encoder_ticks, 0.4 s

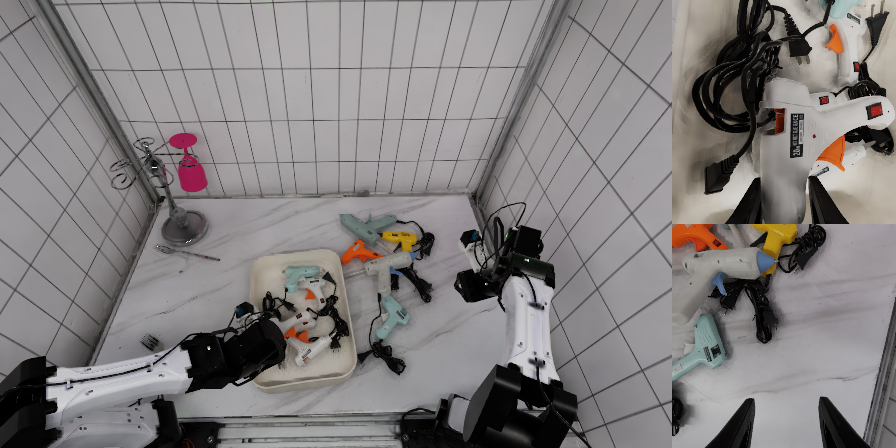R joints -24 74 64 -57 -18 -35, 286 -375 172, 47 13 -87, 26 -96 0, 47. L joints -63 68 36 -27 -17 -79, 175 79 81, 49 -29 -82, 24 -86 45, 34. Camera -134 -61 891, 65 0 -76, -1 -100 -1
1772,2886,2780,1403,1838,1647,47,1337,2817,2455,1736,1849,1152,34

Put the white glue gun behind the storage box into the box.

1772,2886,2780,1403,1838,1647,48,1337,2817,2455,1736,1848,1152,48
